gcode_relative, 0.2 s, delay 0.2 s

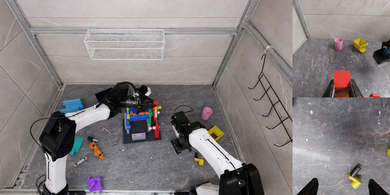R 231 -268 96, 21 -17 -96, 37 -90 24, 73. L 397 -107 219, 12 -96 -24, -99 -12 -1, 22. Camera -115 -77 873, 65 1 -76, 1 -100 0

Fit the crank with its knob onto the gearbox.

T1 G91 G1 X-5.0 Y-13.8 Z-5.0 A1.0 B3.0 C-7.3 S73.4
T2 G91 G1 X0.0 Y0.0 Z0.0 A0.0 B0.0 C0.0 S0.0
